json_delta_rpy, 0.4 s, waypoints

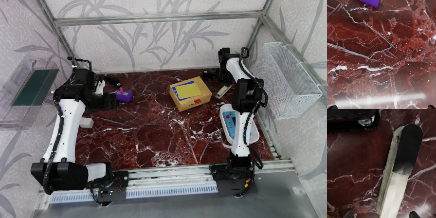R 510 -362 99, 28 -22 -94, -54 -84 4, 50. L 266 265 249, 43 -19 -88, -1 -98 21, 81. Camera -199 32 872, 57 -2 -82, -6 -100 -2

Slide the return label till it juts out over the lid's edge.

{"right": {"position": {"x": -6.2, "y": 86.2, "z": 36.4}, "rotation": {"roll": 1.6, "pitch": -0.4, "yaw": 31.6}, "grip": 0.09}, "left": {"position": {"x": 96.2, "y": -98.1, "z": -32.8}, "rotation": {"roll": -30.3, "pitch": -4.7, "yaw": -0.3}, "grip": 0.67}}
